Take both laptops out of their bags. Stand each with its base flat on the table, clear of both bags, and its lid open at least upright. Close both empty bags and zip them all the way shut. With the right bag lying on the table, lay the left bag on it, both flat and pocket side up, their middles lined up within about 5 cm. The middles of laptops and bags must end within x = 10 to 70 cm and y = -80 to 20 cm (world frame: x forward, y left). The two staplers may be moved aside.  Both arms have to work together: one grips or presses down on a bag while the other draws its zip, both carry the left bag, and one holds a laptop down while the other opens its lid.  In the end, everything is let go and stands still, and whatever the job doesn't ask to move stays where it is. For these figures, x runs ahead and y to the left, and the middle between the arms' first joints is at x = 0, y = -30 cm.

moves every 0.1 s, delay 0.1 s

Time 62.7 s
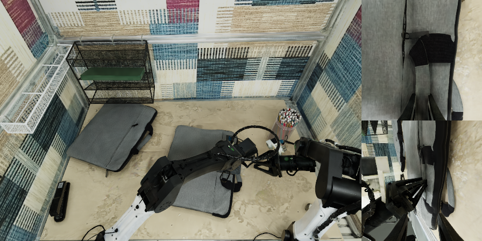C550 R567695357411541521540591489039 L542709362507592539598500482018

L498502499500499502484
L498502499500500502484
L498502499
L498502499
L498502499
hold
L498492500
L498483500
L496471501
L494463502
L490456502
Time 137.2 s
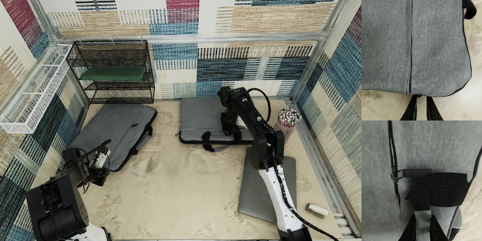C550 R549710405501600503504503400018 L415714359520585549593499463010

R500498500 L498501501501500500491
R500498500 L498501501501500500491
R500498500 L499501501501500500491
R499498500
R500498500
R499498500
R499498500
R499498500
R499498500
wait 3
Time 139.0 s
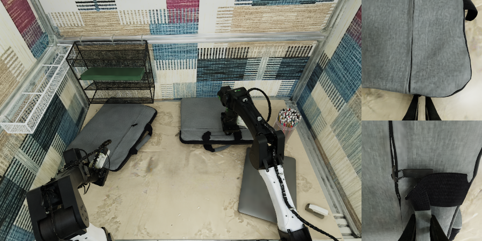C550 R550709405501600503505503400018 L416714360518583552594500467010

R509498500 L539502478497492500491
R506498501 L540502473497490499491
R504498501501500500526 L537503467497488499491
R503498501501501500526 L533503463496487499491
R503498501501501500520 L531503461495487499491
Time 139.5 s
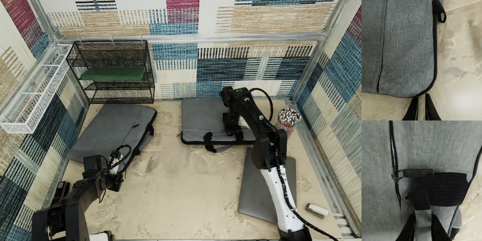C550 R551709404502600503505502400032 L431714353515582555596501472010

L528503460494486499491
R501486495 L516504469494488500491
R500472489 L503504478494490500491
R499458483 L495504486495491500491
R499451479 L494504488495494501491
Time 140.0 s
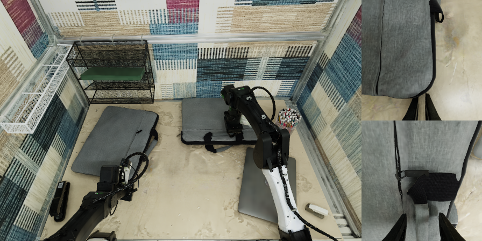C550 R553703403502600504505504400042 L441714345512582556598500480010

R498466483 L495503488495495501491
R498483488 L496503488495496501491
R498499489496500499500 L497503489496497501491
R497505493497500500500 L498504490496499501491
R497504495 L499505492496500501491
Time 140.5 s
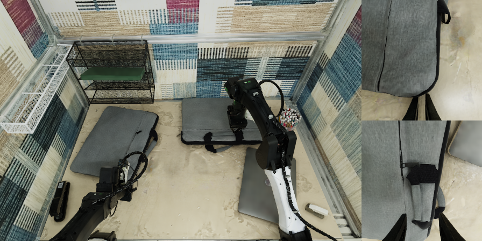C550 R554693400502600505505505400042 L439714344508583555599500485010

R496503497 L500504494497501501491
R495500501 L500503496
R495499501 L501503496
R495499501 L501503496
R496499501 L501503497
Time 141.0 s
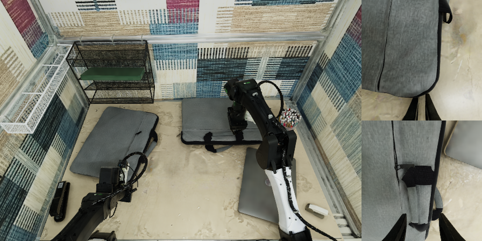C550 R554694399502600504504504400042 L439714343508583554599500485010

R497500500 L501503497
L501503497
L501502497
L501502497
L500502498
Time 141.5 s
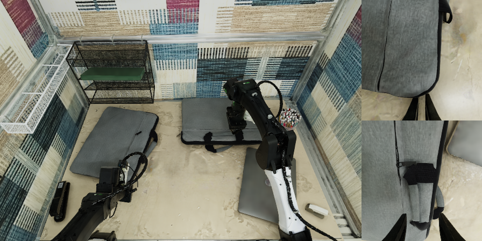C550 R553694399502600505504505400042 L439714343508584554599500485010

L500502498
hold
hold
L500502499
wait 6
L505502493
L510502486
L514502479499497499491
L514502475499494499491
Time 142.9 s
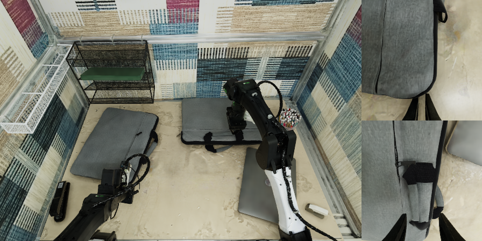C550 R553694399501600504504504400042 L443714340510583555598501481010

L515502471498487499491
L515503468496481499491
L516503467494477499491
L513502470494473499491
R493498488502486497500 L514501472493473499491
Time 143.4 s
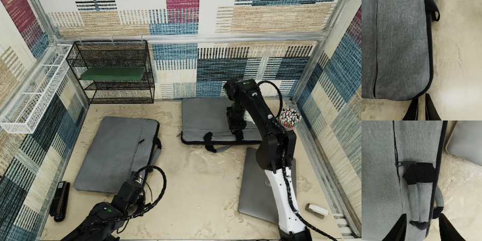C550 R553694399501600504504504400042 L454714329506584554599501488010

R485495475505472494500 L517501473492474498491
R478491468509460492500 L517501476492477497491
R472484476515454494500 L518501479493479497491
R473485483517452494500 L518501482494482496491
R476491485516452492500 L520501484494485495491
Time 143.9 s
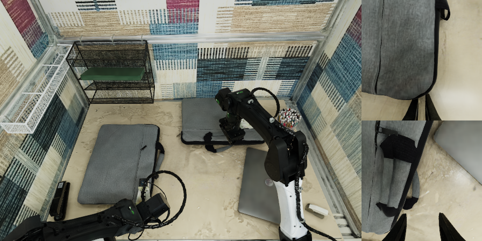C550 R545691382505599509546506412042 L463714322494586550600503506010

R477494483515452491495 L514502488494488495491
R476494482514452491495 L508502490494491495491
R475492481514452491500 L505502491494494495519
R475491481515452491500 L505502491494496495519
R474492481515451491500 L506502492495497495515
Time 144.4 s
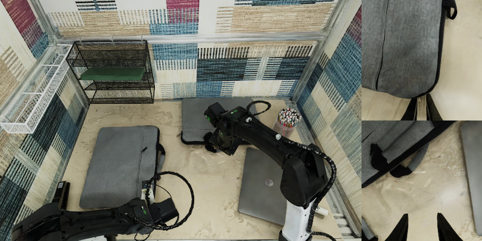C550 R535689368503597524589508455038 L465716318490589545599505513027

R473493481514451491500 L508498500499496494500
R470495481514453492500 L510480500501496494500
R468497479514455492500 L509463499502497495500
R461501472515466496500 L509450499503498496500
R453503466516476501500 L504447499503498497500
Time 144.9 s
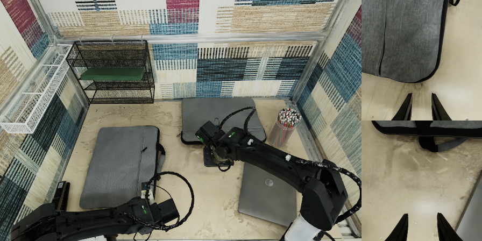C550 R525688353494593535599502513038 L468708316493590542599500515027

R447507464517484505500 L490461511497501500513
R444509465517489507500 L479474523492504502513
R443510467517492509500 L472487538488509501523
R442510468516494511500 L475494545485517500517
R441512468516495511500 L480498551484523497525
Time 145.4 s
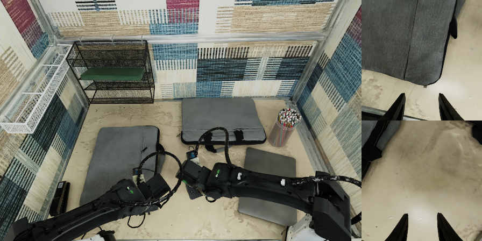C550 R505692332479586546592502539038 L457700325490595529598504521056

R441517467515496510500 L486499556485526495517
R441519465515496510500 L488498560487527493524
R442519464515496510500 L487496562488527493516
R441517463515496511500 L493495545494522494509
R439515463515496512500 L499495525499517496500
